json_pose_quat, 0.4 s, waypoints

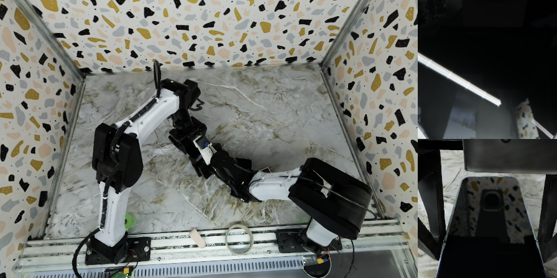R 298 35 64, 70 57 -44, 63 -78 0, 74. L 327 57 73, -30 -21 -93, 61 -80 -2, 75. Camera -8 10 775, 45 -1 -89, -5 -100 -1
{"right": {"position": [0.298, 0.035, 0.064], "rotation": [0.178, -0.800, -0.283, -0.498], "gripper": 0.074}, "left": {"position": [0.327, 0.057, 0.073], "rotation": [0.052, 0.931, 0.316, -0.177], "gripper": 0.075}}

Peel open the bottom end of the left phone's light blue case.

{"right": {"position": [0.301, 0.036, 0.058], "rotation": [0.213, -0.721, -0.256, -0.607], "gripper": 0.034}, "left": {"position": [0.326, 0.060, 0.075], "rotation": [0.056, 0.929, 0.316, -0.182], "gripper": 0.034}}
